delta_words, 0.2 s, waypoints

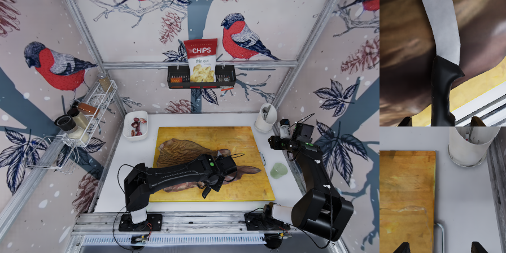R 452 679 473, 0 72 70, 100 0 0, 53. L 99 739 276, 13 97 20, 85 0 -53, 50. Camera 876, -1 76 65, 100 1 0

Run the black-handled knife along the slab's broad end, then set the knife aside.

R right 0 tipaway 0 L right 3 down 34 away 8 tipleft 1 open 1
